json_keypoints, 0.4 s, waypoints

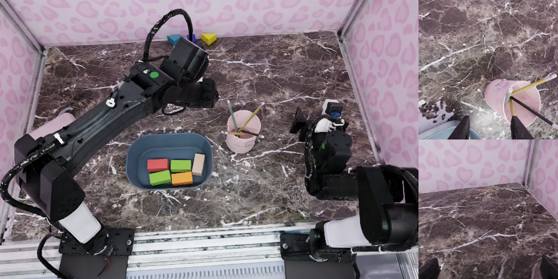R 369 -310 110, 98 -4 -21, -5 -100 -5, 94. L 356 4 205, 39 -43 -82, -21 -90 37, 42. Camera -47 -10 851, 40 1 -92, 3 -100 0
{"right": {"points": [251.5, -305.7, 135.6, 371.5, -253.5, 112.9, 365.8, -367.3, 107.4]}, "left": {"points": [309.6, 55.6, 302.8, 349.5, -23.4, 216.1, 362.5, 32.3, 193.2]}}

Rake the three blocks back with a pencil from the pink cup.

{"left": {"points": [318.5, 31.6, 295.0, 342.3, -50.9, 205.9, 354.3, 2.5, 180.2]}}
